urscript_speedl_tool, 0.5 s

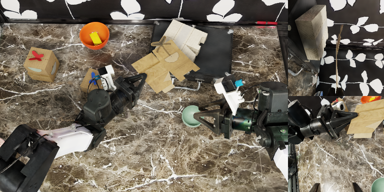R 139 723 268, -88 35 31, 46 50 74, 36. L -18 775 402, 67 9 73, 4 -100 8, 2. Camera 939, -2 92 40, 100 2 0

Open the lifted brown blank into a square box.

speedl(in_tool([0.021, -0.001, -0.011, 0.28, 0.03, 0.28]), a=5) # right
rq_move(157) # right
speedl(in_tool([-0.035, 0.003, -0.096, -0.03, -0.69, 0.00]), a=5) # left
rq_move(251) # left
